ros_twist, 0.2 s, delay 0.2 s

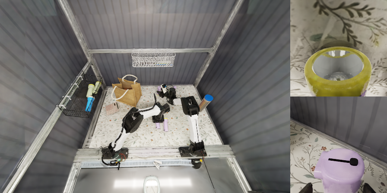R 605 -109 76, 77 60 -20, 62 -79 2, 56. L 251 -52 19, 1 -1 -100, -2 -100 1, 35. Camera -133 62 875, 63 0 -77, -2 -100 -1

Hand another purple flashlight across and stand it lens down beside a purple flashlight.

right_twist: {linear: {x: -0.118, y: -0.041, z: 0.075}, angular: {x: -0.19, y: -0.35, z: 0.36}}
right_gripper: {position: 0.057}
left_twist: {linear: {x: -0.026, y: 0.021, z: 0.149}, angular: {x: -0.03, y: 0.17, z: -0.06}}
left_gripper: {position: 0.019}
